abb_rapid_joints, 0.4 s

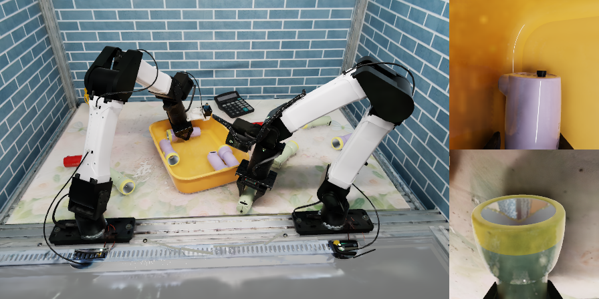R joints 65 74 34 -36 0 89, 95 -96 29, 9 21 -97, -39 -89 -23, 36. L joints -26 121 83 -26 -3 47, 439 95 24, 40 -14 -91, -88 -32 -34, 43. Camera -596 13 664, 82 -5 -57, -6 -100 1
T_ROB_R: MoveAbsJ [65.2,74.1,34.0,-36.3,-0.3,88.9], vmax, fine, tool0;
T_ROB_R: g_MoveTo 35.7;
T_ROB_L: MoveAbsJ [-26.3,121.0,82.7,-26.4,-3.0,46.9], vmax, fine, tool0;
T_ROB_L: g_MoveTo 43.2;

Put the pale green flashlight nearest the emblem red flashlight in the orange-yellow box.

T_ROB_R: MoveAbsJ [64.9,69.8,42.2,-52.1,-0.5,88.4], vmax, fine, tool0;
T_ROB_R: g_MoveTo 0.0;
T_ROB_L: MoveAbsJ [-26.7,117.0,84.8,-33.8,-2.4,46.6], vmax, fine, tool0;
T_ROB_L: g_MoveTo 42.4;
